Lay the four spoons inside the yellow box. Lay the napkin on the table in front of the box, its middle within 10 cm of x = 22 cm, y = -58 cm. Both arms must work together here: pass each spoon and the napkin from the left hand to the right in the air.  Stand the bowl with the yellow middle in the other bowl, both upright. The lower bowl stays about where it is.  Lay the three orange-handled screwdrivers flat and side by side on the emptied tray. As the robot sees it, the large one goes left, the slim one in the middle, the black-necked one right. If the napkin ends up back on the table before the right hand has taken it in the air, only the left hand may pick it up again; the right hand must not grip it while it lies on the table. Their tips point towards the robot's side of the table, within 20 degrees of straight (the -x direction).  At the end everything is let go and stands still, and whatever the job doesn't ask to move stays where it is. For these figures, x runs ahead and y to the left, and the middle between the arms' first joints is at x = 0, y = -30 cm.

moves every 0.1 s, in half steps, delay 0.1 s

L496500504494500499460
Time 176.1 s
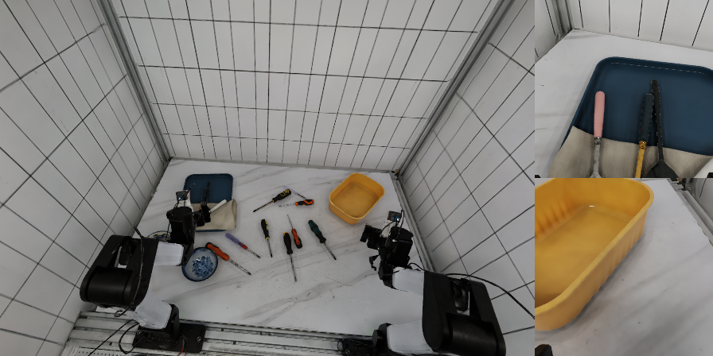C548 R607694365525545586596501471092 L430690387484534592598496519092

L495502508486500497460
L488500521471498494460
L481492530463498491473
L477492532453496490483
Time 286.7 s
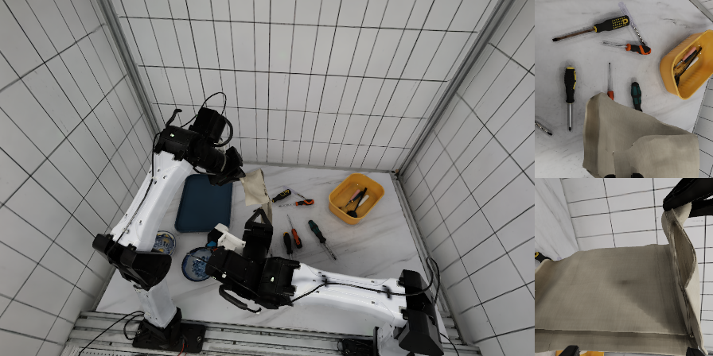C548 R496638340508516598513402515061 L483632371548581533579443523009

R507462530514496473500
R500468546509496483500
R500474544505498494500
R496484543
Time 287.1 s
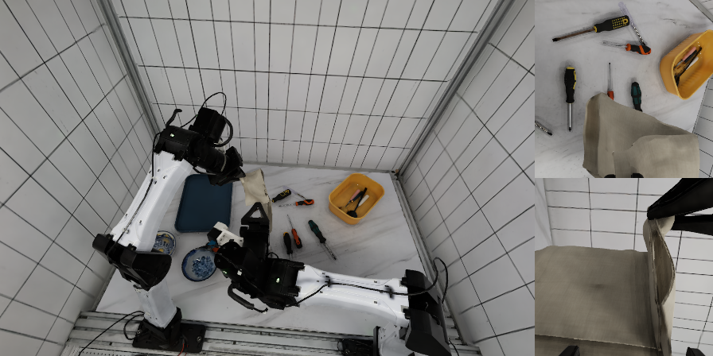C548 R497634344509508599498400509061 L484632371548581533579443523009

R485494535500492500500
R481500536500492500500
R481500534498492502500
R483496530498492504500
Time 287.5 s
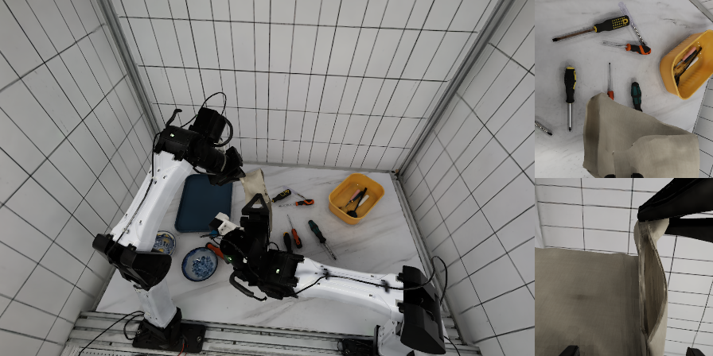C548 R497633349510507599496400508061 L484632371548581533579443523009

R484494519498492504500
R486488521500492504500
R484484525500492504500
R486486523498492504500
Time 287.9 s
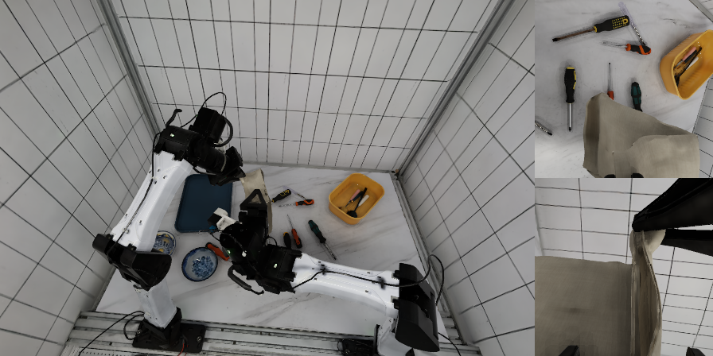C548 R495632352510507599496400508061 L484632371548581533579443523009

R489490515498492504500
R491498509498492502460
R490506505498492500460
R492504505498492500460
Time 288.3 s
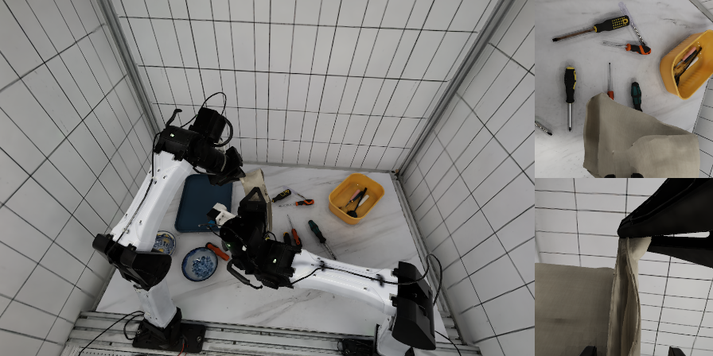C548 R495630354510507599497400507031 L484632371548581533579443523009

R493504507498494500479
R492504505498494502490
R494502503498496504491
R494502503500496504491
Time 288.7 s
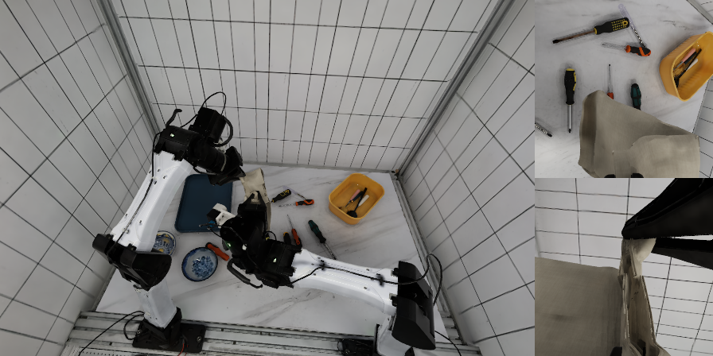C548 R495630354509507599495400508010 L483632372548581534579444523009

R496500500 L502500496
L502500496
L502500496
L502500496
